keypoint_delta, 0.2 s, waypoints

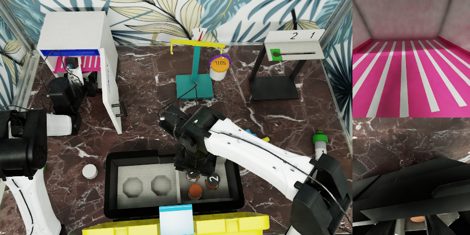R 48 737 211, -2 99 -10, 98 0 -21, 46. L -309 770 570, 10 23 97, 99 -1 -10, 56. Camera 843, 0 89 45, 100 0 0

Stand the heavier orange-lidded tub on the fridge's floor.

R499501500506501499497500502 L499503504492500500512499499
